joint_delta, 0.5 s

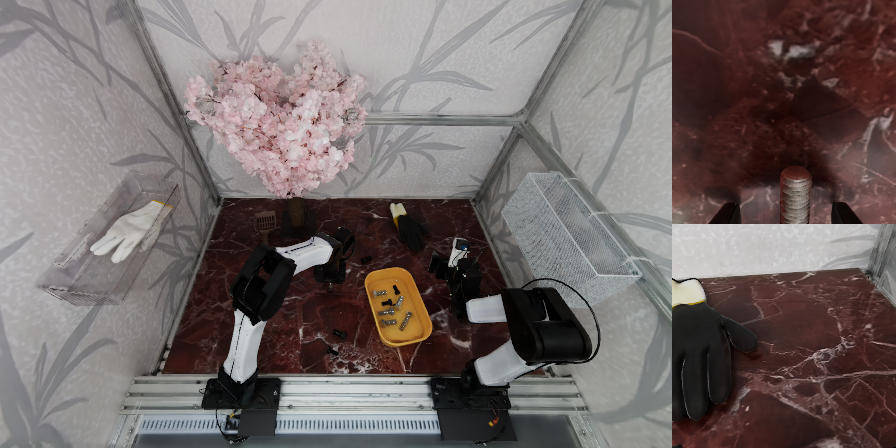R joints 2 91 20 52 11 2, 385 -326 103, 93 -17 -34, -17 -99 2, 92. L joints -35 120 83 -47 -4 -33, 338 75 21, 12 1 -99, -6 -100 -1, 41. Camera -115 61 880, 63 -1 -77, 0 -100 1

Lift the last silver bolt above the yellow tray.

L502511504519499512501
